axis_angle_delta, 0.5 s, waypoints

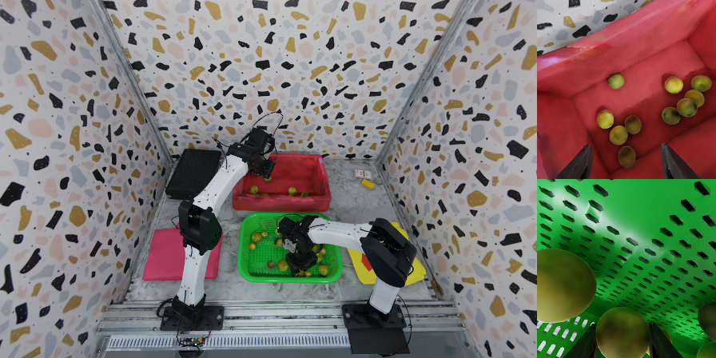R 146 -63 33, -28 5 -96, 43 -89 -17, 42. L 488 69 226, 51 -24 -82, -47 -88 -3, 60. Camera -121 69 891, 64 -2 -77, -1 -100 2

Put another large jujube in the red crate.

right position: 1.5 -0.1 4.0; rotation: -0.78 -0.60 0.16 1.1; gripper: 3.7
left position: -7.8 0.5 0.0; rotation: 0.51 0.60 -0.62 11.5; gripper: 6.1
